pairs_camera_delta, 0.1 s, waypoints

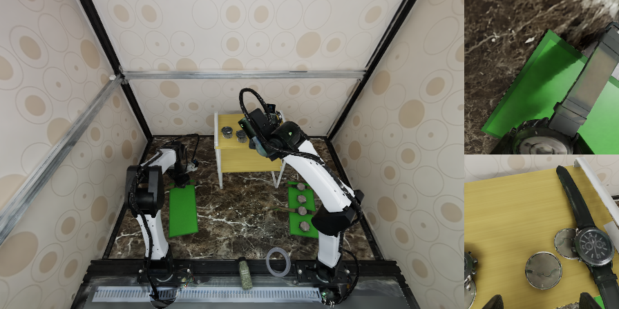R 121 -64 700, 14 -22 96, 99 12 -12, 58. L -258 145 953, -4 63 77, 70 57 -43, 44. Camera 876, 1 -64 -77

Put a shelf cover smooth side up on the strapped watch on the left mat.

R: position x=-2 y=+0 z=+2 rotation rx=+0.1 ry=-0.2 rz=+0.3 grip=-1 | L: position x=+0 y=+0 z=+0 rotation rx=+0.0 ry=-0.2 rz=-0.1 grip=-4
